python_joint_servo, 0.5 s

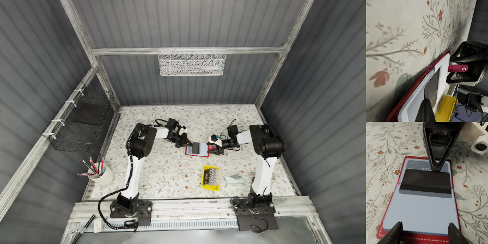R joints 5 118 53 -6 -60 -70, 341 -127 20, 9 88 -47, 100 -8 4, 53. L joints -24 132 82 -16 56 -29, 369 -12 20, -14 -85 -51, -5 -51 86, 0. Camera -148 42 876, 64 -1 -77, -2 -100 -1
right.servo_j([0.079, 2.055, 0.931, -0.099, -1.040, -1.230])
right.gripper.move(0.053)
left.servo_j([-0.421, 2.309, 1.427, -0.276, 0.977, -0.512])
left.gripper.move(0.000)

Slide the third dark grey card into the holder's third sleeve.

right.servo_j([0.084, 2.061, 0.922, -0.119, -1.006, -1.205])
right.gripper.move(0.052)
left.servo_j([-0.426, 2.233, 1.289, -0.184, 0.964, -0.534])
